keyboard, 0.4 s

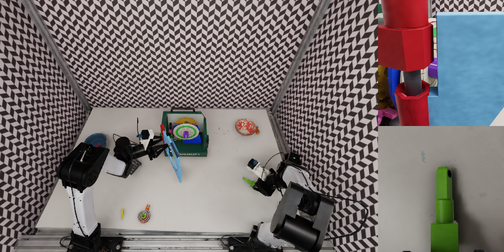R 307 824 345, -29 92 27, 70 2 71, 42. L -114 733 510, 91 -1 41, 41 -1 -91, 42. Camera 870, 0 77 64, 100 0 0

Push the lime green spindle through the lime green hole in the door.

R> a4 f11 w2 L> x42
